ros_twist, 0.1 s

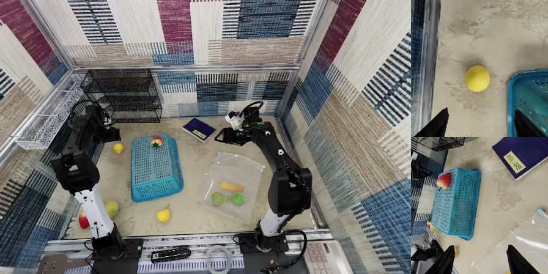R 394 -155 219, 32 71 -63, 29 -70 -65, 60. L 489 420 130, 30 7 -95, 15 -99 -2, 76. Camera -110 -75 883, 62 -1 -79, -4 -100 -2

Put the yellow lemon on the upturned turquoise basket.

right_twist: {linear: {x: 0.000, y: 0.000, z: 0.000}, angular: {x: 0.00, y: 0.00, z: 0.00}}
right_gripper: {position: 0.060}
left_twist: {linear: {x: -0.001, y: 0.011, z: -0.044}, angular: {x: -0.01, y: 0.02, z: 0.00}}
left_gripper: {position: 0.077}
